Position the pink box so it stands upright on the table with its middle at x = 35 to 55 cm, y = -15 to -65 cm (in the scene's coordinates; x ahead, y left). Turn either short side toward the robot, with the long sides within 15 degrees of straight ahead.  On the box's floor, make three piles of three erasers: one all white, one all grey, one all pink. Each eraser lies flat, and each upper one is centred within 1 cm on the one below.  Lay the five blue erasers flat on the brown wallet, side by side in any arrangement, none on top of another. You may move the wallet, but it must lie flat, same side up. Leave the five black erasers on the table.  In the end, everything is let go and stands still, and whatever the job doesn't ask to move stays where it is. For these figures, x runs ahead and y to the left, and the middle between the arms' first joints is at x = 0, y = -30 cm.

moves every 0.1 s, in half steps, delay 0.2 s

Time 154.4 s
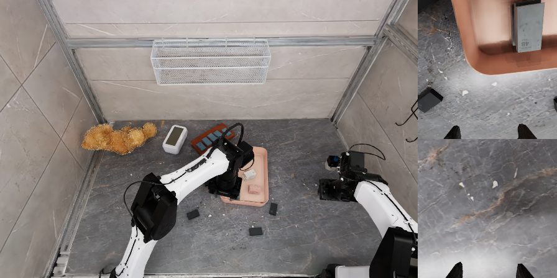C549 R605699356504592539600500491044 L511696350498600496596501472044

L451496458506526494500
L449498456506524494500
L451502458505524496500
L455504462505522496500
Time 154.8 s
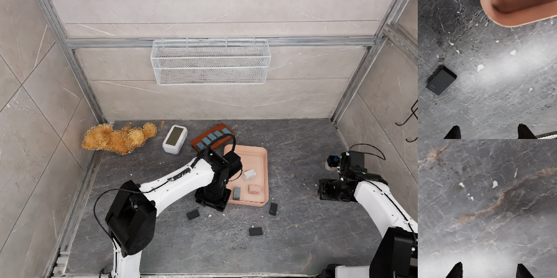C549 R605699356504592539600500491044 L501695341499600496592500461044

L463506472504518498500
L471506479504516498500
L480508487503512499500
L482510491503510499500
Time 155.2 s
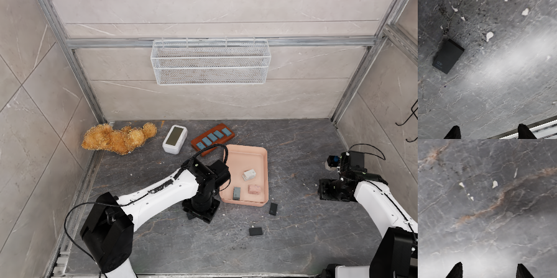C549 R605699356504592539600500491044 L492695332499600497587499451044

L485510493503508499500
L485510493504506500500
L486508496504504500500
L488508497504504500500
